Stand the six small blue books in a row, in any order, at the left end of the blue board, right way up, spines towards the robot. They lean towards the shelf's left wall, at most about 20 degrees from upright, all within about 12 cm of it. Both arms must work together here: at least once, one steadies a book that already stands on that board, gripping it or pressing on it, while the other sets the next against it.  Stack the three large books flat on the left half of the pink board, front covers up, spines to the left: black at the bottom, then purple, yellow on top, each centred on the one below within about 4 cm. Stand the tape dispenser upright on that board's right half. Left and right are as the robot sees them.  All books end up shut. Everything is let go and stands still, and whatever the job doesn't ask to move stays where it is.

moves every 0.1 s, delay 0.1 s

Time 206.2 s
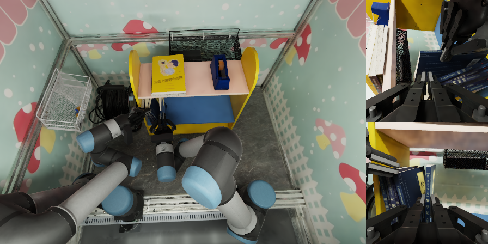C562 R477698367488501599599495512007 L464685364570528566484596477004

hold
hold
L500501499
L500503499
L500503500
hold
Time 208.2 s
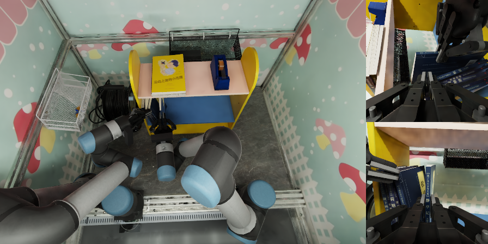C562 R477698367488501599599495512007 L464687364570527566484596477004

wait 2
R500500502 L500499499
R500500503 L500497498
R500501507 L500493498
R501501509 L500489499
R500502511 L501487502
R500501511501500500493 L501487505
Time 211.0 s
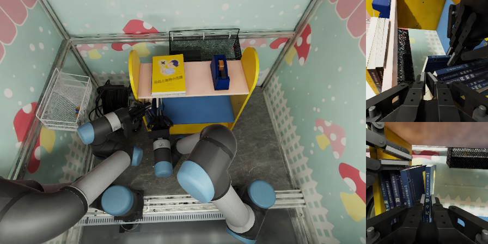C562 R474699372488500599599495512007 L464683371572527564483596479005

L499504501
L500504500
L500504500
L500504500
L499504501
L499504501
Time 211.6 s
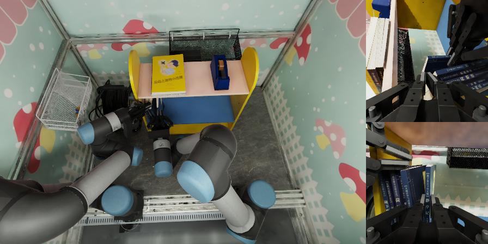C562 R474699372488500599599495512007 L464683371572527564483596479005

R501501500 L500504500
R502503500 L500504500
R500503500 L500504500
R499503501 L500504501
R498501501 L500504500
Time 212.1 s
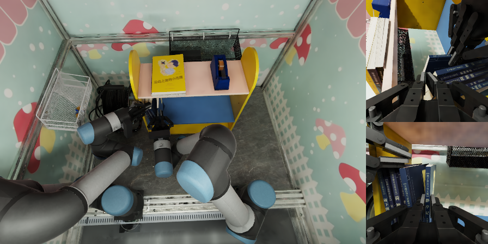C562 R474700372488500599599495512007 L464684371572527564483596479005

L500504500
L500504500
L500504501
L500504501
L500504500
L500504500
L500504500
L500504501
L500504501
R500500500500500500514 L500504501
R501500500 L500504500
R502500499500500500506 L500504500
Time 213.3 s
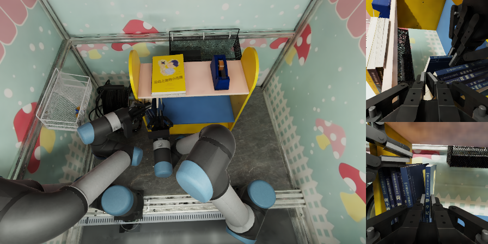C562 R474700372488500599599495512016 L464683371572527564483596479005

R502500498 L500504500
R501500493500499500494 L500504500
R500499488 L500504500
R496499483 L501504500
R493498481 L501504500
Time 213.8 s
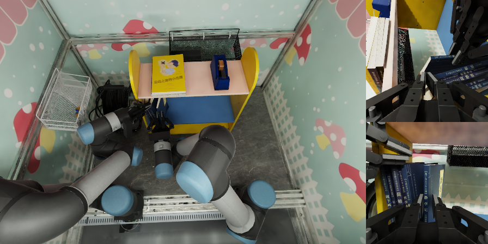C562 R474701369487500599599495513014 L464683371572527564483596479005

R492498477 L500504500
R493498474 L500504500
R496499474 L500505500
R499500475 L500504500
R501499482 L500504500
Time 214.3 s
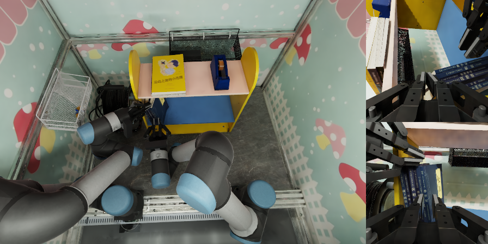C562 R471700358487500599599495513014 L464683371572527564483596479005

R501499486 L500505500
R502498494 L500504500
R502498496 L500504500
R502498499 L500504500
R502498499 L500504500
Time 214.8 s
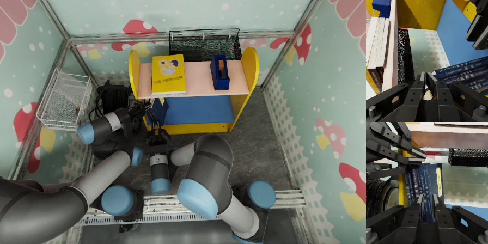C562 R471700355487500599599495513014 L464683371572527564483596479005

R502498500 L500504500
R502498500 L500504500
L500504500
L500504500
L500504500
L500504500
R502501496498501500540 L500503500
R503501493495502500540 L500501500
R507503484490503501540 L500497498
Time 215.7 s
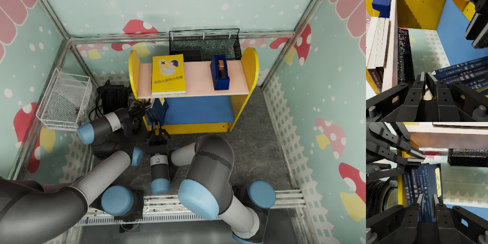C562 R472701354488502599599495512028 L464683371572527564483596479005

R510504477486504502540 L499493497
R511505473484505503540 L495492492
R510503475485505503530 L492492488
R507502482490503502517 L486493483
R505501488493502501500 L483493481
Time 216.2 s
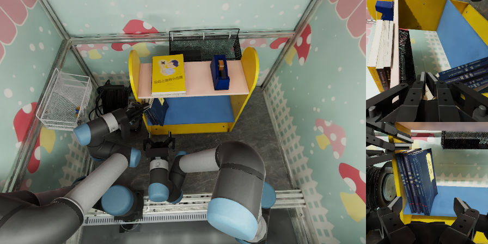C562 R477702344495523597600499506084 L461680367572527564483596478005

R502501495 L477493479
R501500497 L474492477
L472486476500500500540
L473482475500500500540
L475475476500500500540
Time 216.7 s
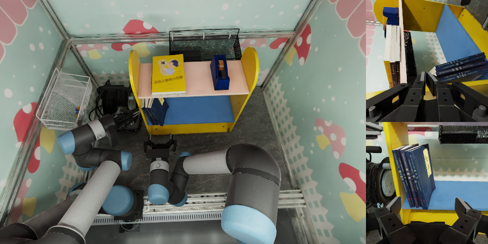C562 R477702343495526596600499505085 L450675356572527564483596478017

L477472477500500500540
L483476483500500500540
L489484488500500500540
L495493495500500500530
L498496498500500500517
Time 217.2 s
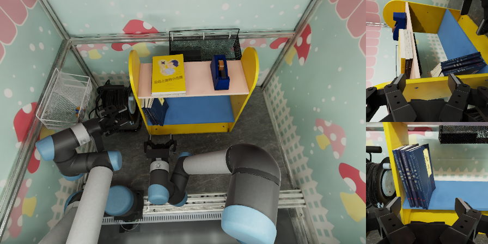C562 R477702343495526596600499505085 L444667349572528563483596478080

L500498500
L500498500
L500498500
hold
hold
hold
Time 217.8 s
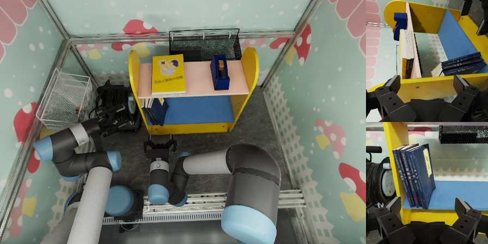C562 R477702343495526596600499505085 L444667349572528563483596478085

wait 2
R503503505500497500460
R506505510499494500460
R515511522498486499460
R522515530497480499460
R528517537497475499460
